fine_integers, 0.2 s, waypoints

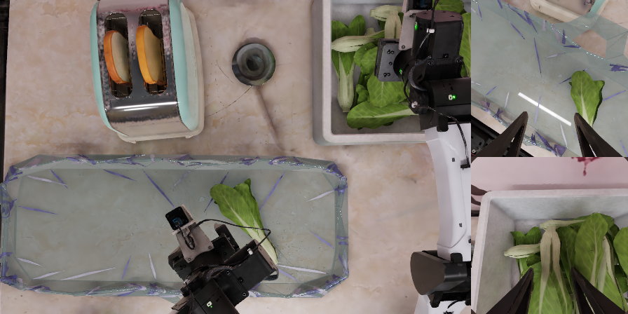R 600 -264 140, 54 0 -84, 0 -100 0, 56. L 244 99 115, 35 23 -91, 50 -86 -2, 72. Camera 366 10 953, 4 3 -100, 0 -100 -3
60046,-26401,14019,30089,-42,8897,5646,24429,9947,11517,-28473,-7604,-6198,7178

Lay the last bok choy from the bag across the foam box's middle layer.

57512,-25217,19998,29796,348,10178,5706,24974,17314,12637,-28812,-6601,-6056,7848
